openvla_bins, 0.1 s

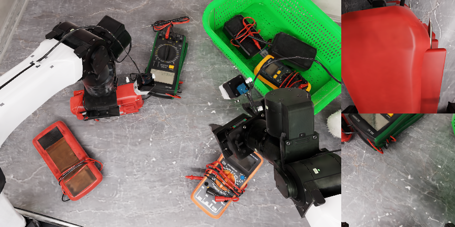R 125 10 619, -36 -31 88, 84 -51 16, 79. L -154 -34 717, -3 32 95, 14 94 -31, 79. Camera 750, 0 -29 -96

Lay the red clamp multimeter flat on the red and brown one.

128 128 128 128 128 128 226 128 129 130 128 128 128 229
